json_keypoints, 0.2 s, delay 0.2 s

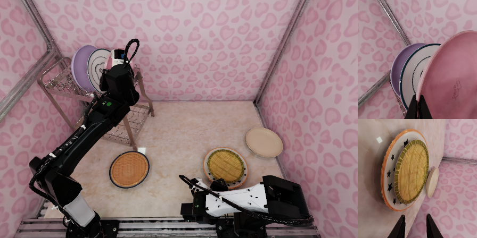R 150 -230 105, 76 -41 -50, 45 -22 87, 26. L 445 220 469, 78 63 -1, 55 -69 -47, 5. Camera -130 -52 873, 64 0 -77, -1 -100 -1
{"right": {"points": [59.1, -180.4, 165.0, 140.0, -224.9, 85.0, 160.8, -234.8, 124.8]}, "left": {"points": [352.2, 144.5, 470.1, 452.3, 211.5, 462.7, 438.2, 229.0, 474.7]}}

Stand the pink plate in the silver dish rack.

{"right": {"points": [59.2, -180.4, 165.2, 139.9, -224.8, 84.9, 160.9, -234.9, 125.0]}, "left": {"points": [347.1, 146.2, 472.1, 444.8, 216.2, 464.6, 433.8, 229.7, 474.4]}}
